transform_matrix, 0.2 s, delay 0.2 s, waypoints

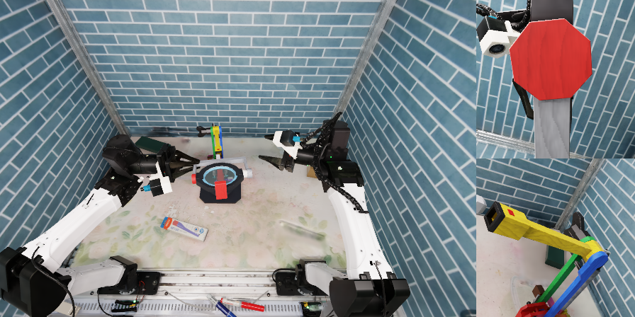R 278 -148 413, 38 91 -15, 85 -28 45, 59. L 220 50 404, -3 -100 5, -27 -4 -96, 12. Camera -151 -63 861, 65 -1 -76, 0 -100 1
right matrix: -0.365 0.848 0.384 0.278 0.303 -0.282 0.910 -0.148 0.880 0.449 -0.154 0.413; gripper: 0.059
left matrix: -0.962 -0.272 -0.034 0.220 0.046 -0.039 -0.998 0.050 0.270 -0.961 0.050 0.404; gripper: 0.012

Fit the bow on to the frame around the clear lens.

right matrix: -0.371 0.847 0.382 0.278 0.300 -0.280 0.912 -0.148 0.879 0.453 -0.150 0.413; gripper: 0.060
left matrix: -0.965 -0.261 -0.018 0.224 0.031 -0.046 -0.998 0.047 0.260 -0.964 0.052 0.399; gripper: 0.000
